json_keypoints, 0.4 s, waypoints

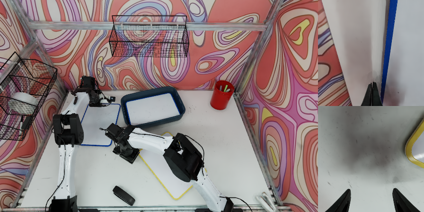R 261 111 35, 10 19 -98, -46 -86 -22, 63. L 640 317 22, 55 -3 -83, -83 5 -55, 0. Camera -140 -53 883, 65 0 -76, 0 -100 0
{"right": {"points": [248.2, 87.9, 151.7, 279.9, 146.7, 43.7, 241.3, 75.4, 25.5]}, "left": {"points": [573.5, 320.0, 122.1, 631.6, 317.1, 16.7, 648.3, 316.2, 27.8]}}

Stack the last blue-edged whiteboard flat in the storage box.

{"right": {"points": [249.8, 97.9, 153.4, 270.2, 160.7, 44.8, 245.4, 82.8, 27.3]}, "left": {"points": [575.7, 320.2, 98.5, 634.6, 317.1, -6.4, 651.1, 316.2, 4.8]}}
